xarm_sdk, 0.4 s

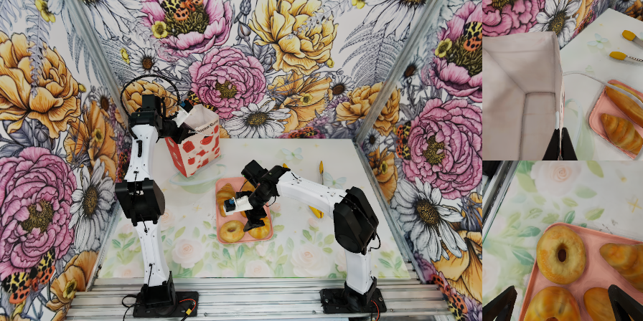R 253 57 107, -18 51 -84, 94 33 -1, 93. L 540 246 266, 49 -62 -61, -78 -63 1, 3. Camera -137 72 888, 65 -2 -76, -2 -100 1
right.set_servo_cartesian([252.8, 57.2, 106.9, -179.4, -32.6, 108.9])
right.set_gripper_position(850)
left.set_servo_cartesian([539.7, 245.8, 265.6, 178.7, -52.4, -50.3])
left.set_gripper_position(26)

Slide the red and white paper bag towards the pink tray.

right.set_servo_cartesian([252.6, 57.4, 107.1, -179.4, -32.6, 108.9])
left.set_servo_cartesian([516.9, 246.4, 280.9, 176.6, -52.5, -43.4])
left.set_gripper_position(0)
